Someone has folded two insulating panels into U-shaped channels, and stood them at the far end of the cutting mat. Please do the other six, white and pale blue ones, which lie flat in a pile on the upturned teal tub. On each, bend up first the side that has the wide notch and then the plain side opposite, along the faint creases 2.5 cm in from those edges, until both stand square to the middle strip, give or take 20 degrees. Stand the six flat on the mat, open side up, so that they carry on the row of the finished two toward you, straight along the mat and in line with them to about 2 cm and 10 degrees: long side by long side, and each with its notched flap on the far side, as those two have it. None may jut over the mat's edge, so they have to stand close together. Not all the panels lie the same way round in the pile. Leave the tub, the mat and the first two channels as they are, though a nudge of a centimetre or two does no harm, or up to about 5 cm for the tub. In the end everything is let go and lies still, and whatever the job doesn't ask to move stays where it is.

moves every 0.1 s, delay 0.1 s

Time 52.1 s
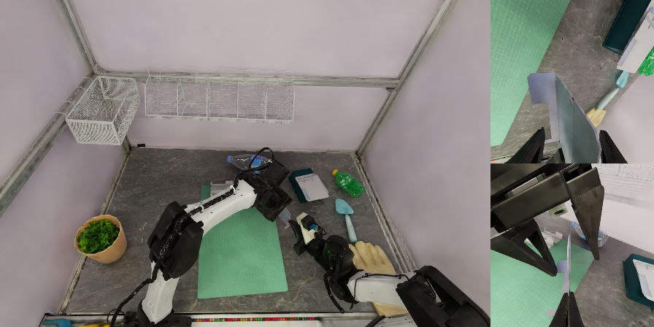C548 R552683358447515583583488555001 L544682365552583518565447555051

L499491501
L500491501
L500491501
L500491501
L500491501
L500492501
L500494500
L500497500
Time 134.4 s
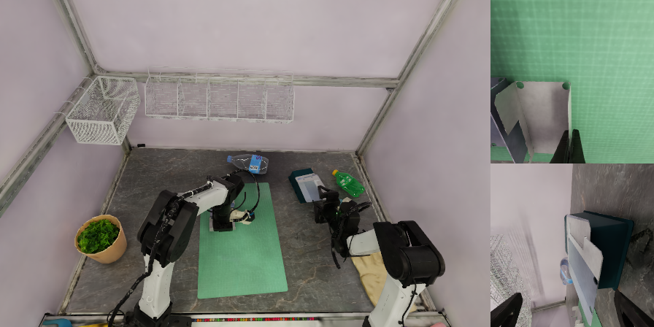C548 R586699393481527594504596473092 L493712363497600497510497401001

R502497504 L502500503
R502497505 L502500503
R502496505 L501500503
R502495505
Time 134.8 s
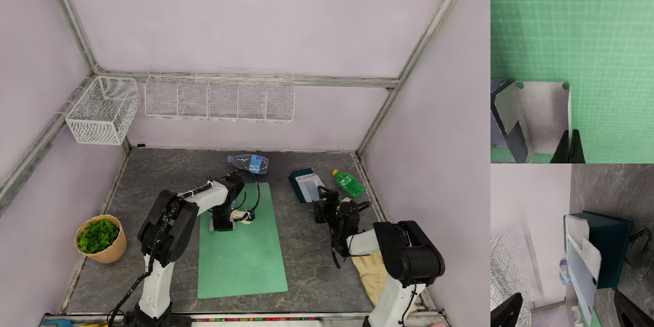C548 R586700393481528594504596472092 L493712364497600498510498401001

R502495505
R502496504
R501497502
R501498501
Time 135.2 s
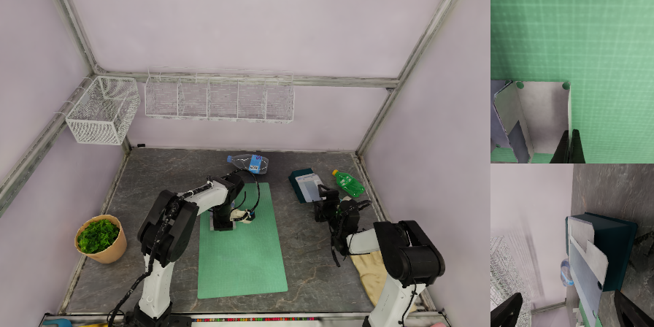C548 R587699394482528594504596472092 L493712364498600498510498401001

hold
R500498500
R500497500
R500498500
hold
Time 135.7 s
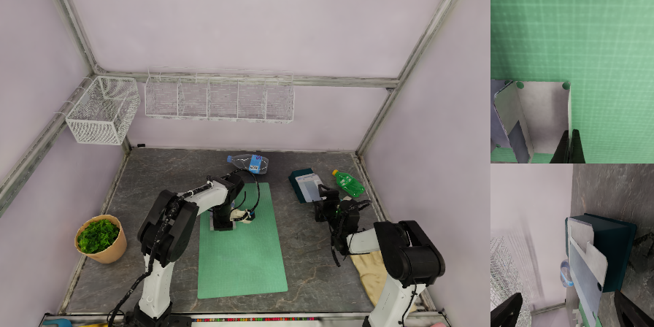C548 R587699394482528594504596472092 L493712364498600498510498401001

hold
hold
R500500500501500500460 L500503499
R500500500501500500460 L500506499
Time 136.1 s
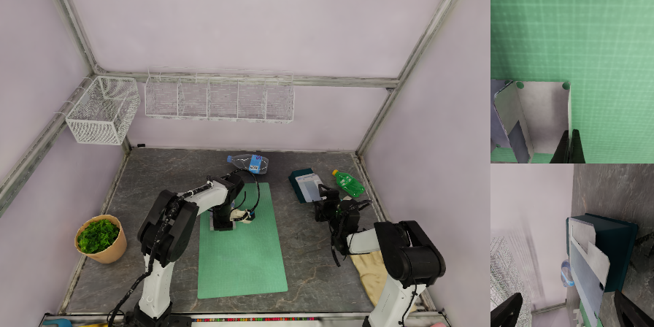C548 R587699394482528594504596472074 L493712364498600498510498401001

R500500500501500500460 L500507499
R500500500500500501460 L500507498499500500530
R500500500500500501460 L499507497499500501530
R500500498500500501476 L499506496498500501520
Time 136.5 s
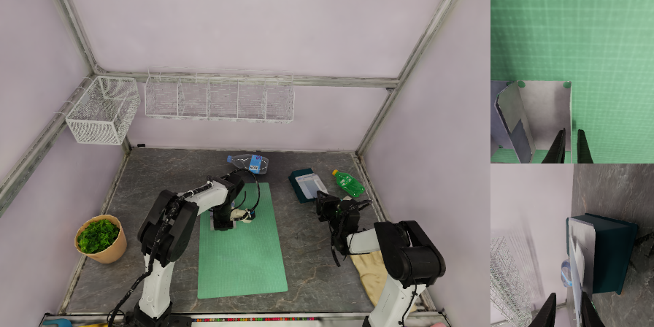C548 R587699394482528594503596472006 L494713365498600499510499401029

R501500497501500500494 L499506496
R501500495 L498506496
R502500493 L499504496
R502502493 L499502497
